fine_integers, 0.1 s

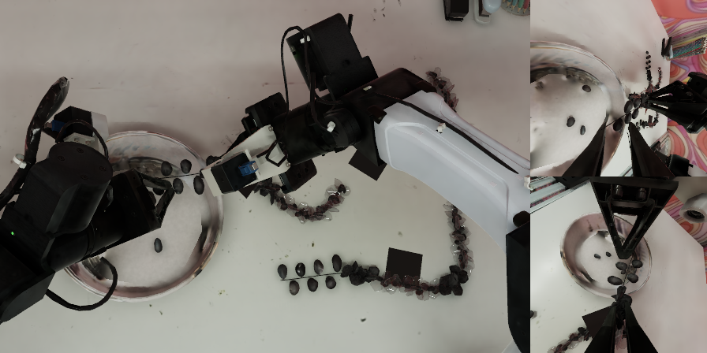R 295 -20 99, -6 73 -68, 82 42 39, 10. L 258 62 103, 51 -54 -67, 9 -74 66, 27. Camera 1 2 853, 34 -8 -94, -4 -100 7
29477,-1994,9929,-11528,-22700,-9540,959,25833,6173,10310,23633,3544,6002,2717

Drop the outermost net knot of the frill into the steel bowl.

29480,-1993,9929,-11522,-22706,-9562,0,25823,6182,10213,23653,3544,5986,0
